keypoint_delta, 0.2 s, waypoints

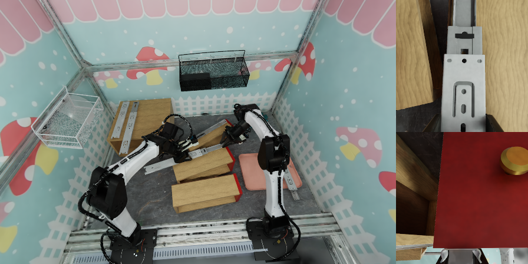R 117 723 504, -62 76 -22, 33 0 -94, 23. L -69 722 434, 55 82 18, 35 -2 -94, 41. Camera 863, -2 77 63, 100 3 0

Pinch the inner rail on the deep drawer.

R501501501510502480494502524 L420501457486500544514496468
